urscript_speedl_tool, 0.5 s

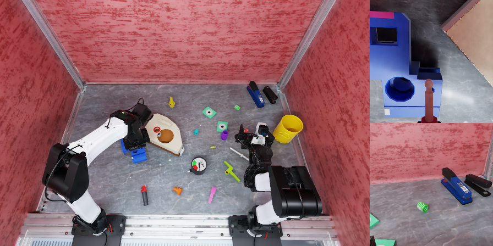R 289 780 448, 11 8 99, 99 4 -12, 95. L -203 834 393, -2 100 9, 94 -1 35, 11. Camera 924, -1 85 52, 100 1 0

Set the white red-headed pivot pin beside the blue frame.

speedl(in_tool([0.000, 0.000, 0.000, 0.00, 0.00, 0.00]), a=5) # right
rq_move(1) # right
speedl(in_tool([-0.106, 0.078, 0.048, 0.00, -0.02, 0.04]), a=5) # left
rq_move(255) # left
